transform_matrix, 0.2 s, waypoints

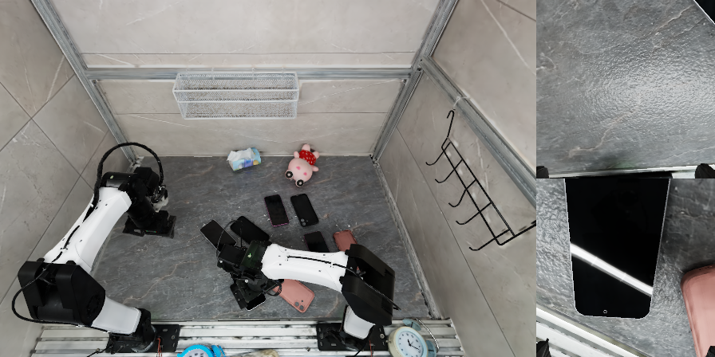R 113 -28 76, 0 2 -100, 53 -85 -2, 91. L 256 285 170, -2 1 -100, -9 -100 -1, 91. Camera -117 -57 888, 64 -1 -77, -1 -100 0
right matrix: 0.851 0.525 0.001 0.113 0.525 -0.851 0.025 -0.028 0.014 -0.020 -1.000 0.076; gripper: 0.091
left matrix: 0.996 -0.093 -0.019 0.256 -0.093 -0.996 0.007 0.285 -0.020 -0.006 -1.000 0.170; gripper: 0.091

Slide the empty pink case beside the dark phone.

right matrix: 0.753 0.657 -0.010 0.118 0.657 -0.753 -0.012 -0.075 -0.016 0.002 -1.000 0.086
left matrix: 0.996 -0.093 -0.019 0.255 -0.093 -0.996 0.007 0.285 -0.019 -0.006 -1.000 0.170
